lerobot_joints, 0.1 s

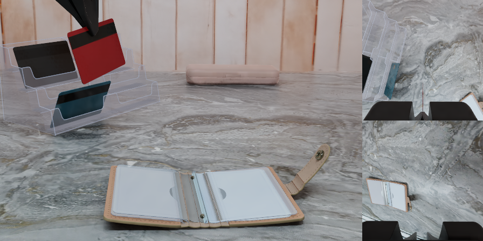R joints 4 94 79 -77 -19 -3, 234 -237 133, -6 33 -94, 10 -94 -33, 16. L joints -34 103 87 -44 8 -14, 327 45 135, 35 -39 -85, -42 -88 23, 0. Camera -190 -52 187, 96 0 -29, 0 -100 0
{"right_j1.pos": 3.8, "right_j2.pos": 94.3, "right_j3.pos": 78.5, "right_j4.pos": -76.7, "right_j5.pos": -19.4, "right_j6.pos": -3.0, "right_grip.pos": 21, "left_j1.pos": -33.7, "left_j2.pos": 102.8, "left_j3.pos": 87.1, "left_j4.pos": -43.7, "left_j5.pos": 7.6, "left_j6.pos": -14.0, "left_grip.pos": 0}

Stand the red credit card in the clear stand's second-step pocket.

{"right_j1.pos": 2.5, "right_j2.pos": 94.5, "right_j3.pos": 81.1, "right_j4.pos": -78.8, "right_j5.pos": -19.6, "right_j6.pos": -4.2, "right_grip.pos": 23, "left_j1.pos": -35.0, "left_j2.pos": 111.8, "left_j3.pos": 101.1, "left_j4.pos": -56.4, "left_j5.pos": -2.4, "left_j6.pos": -3.3, "left_grip.pos": 0}
